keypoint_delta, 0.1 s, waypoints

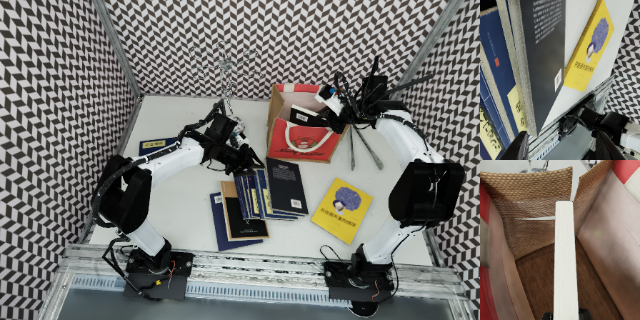R 256 636 593, -65 58 48, 49 -16 86, 14. L 53 713 440, 78 63 -2, 63 -78 7, 40. Camera 867, 0 83 55, 100 0 0

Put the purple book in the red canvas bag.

R497505504492500488501497506 L500500500497502500503495501
